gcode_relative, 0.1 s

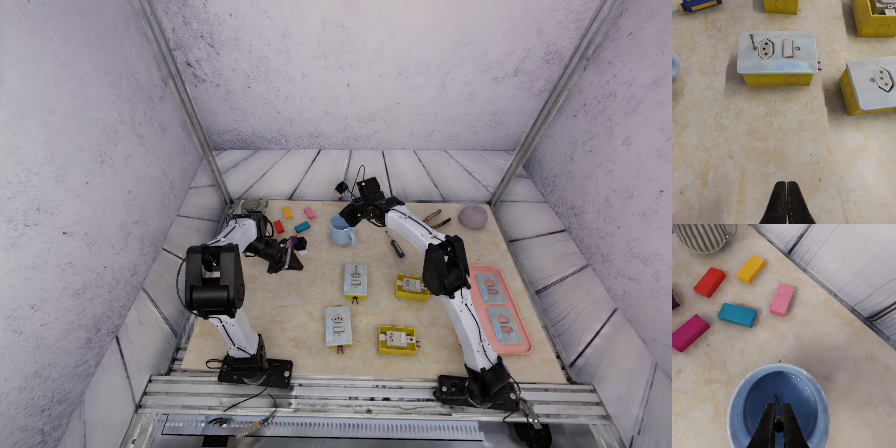R 520 97 130, 43 62 -66, 82 -58 -1, 4. L 286 220 124, 2 -72 -70, -100 -3 1, 0. Camera -186 57 890, 65 6 -76, 9 -100 0

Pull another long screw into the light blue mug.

T1 G91 G1 X0.0 Y0.0 Z0.0 A0.0 B0.0 C0.0 S0.0
